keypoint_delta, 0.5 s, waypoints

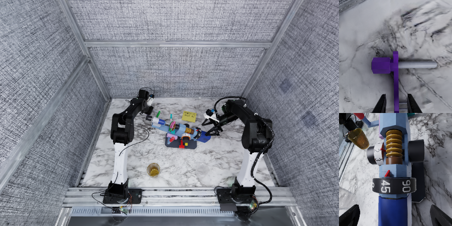R 221 733 471, -82 54 -18, -3 27 96, 88. L -162 834 702, 11 87 48, 90 11 -41, 27. Camera 878, 0 78 63, 100 0 0

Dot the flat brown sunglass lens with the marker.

R500500500500499495500501504 L502524509498498505506499501
